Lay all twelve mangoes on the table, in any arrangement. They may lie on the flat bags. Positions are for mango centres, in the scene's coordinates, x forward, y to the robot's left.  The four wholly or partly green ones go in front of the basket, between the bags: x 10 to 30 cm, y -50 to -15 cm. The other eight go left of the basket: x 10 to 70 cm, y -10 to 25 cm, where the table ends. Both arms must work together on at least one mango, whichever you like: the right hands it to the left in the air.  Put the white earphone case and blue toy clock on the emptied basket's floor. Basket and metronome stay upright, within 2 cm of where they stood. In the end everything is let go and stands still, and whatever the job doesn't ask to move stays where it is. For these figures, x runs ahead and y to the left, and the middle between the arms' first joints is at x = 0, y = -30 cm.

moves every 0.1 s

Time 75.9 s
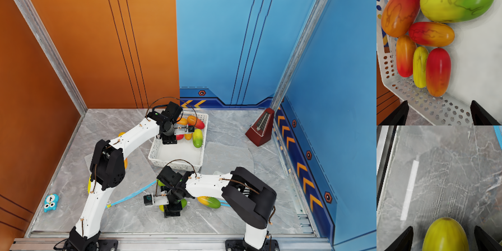C549 R478719325456590492477498597079 L484697409509587549505548413082

hold
hold
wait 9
R502487500 L500508505499503498490
R504476500 L499515510500506496490
R507458500 L501526517501510494495
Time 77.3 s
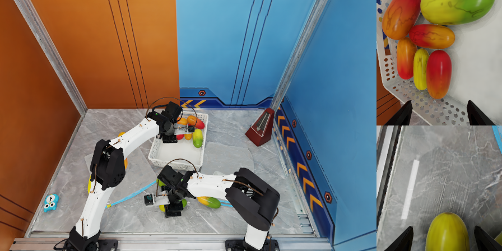C549 R480715324457590492477498597079 L484699410511587549503549413073

R507445502 L499536523501512493500
R526442511500511500500 L500539523501511494500
R547447518499521499500 L504538520501509495500
R566465522497532497500 L507530514501507497500
R573480522496538495500 L509523510501505497500
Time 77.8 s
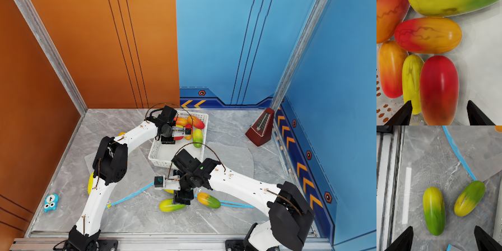C549 R492692331451587505499493600079 L483712417519586547499548412073

R573495520494540495500 L506517509502504498500
R569498521494542495500 L505513510502503498500
R565496523496542497500 L504506512502502498500
R563493523497543499500 L503503514502502498500
R562493522497543500500 L501500511
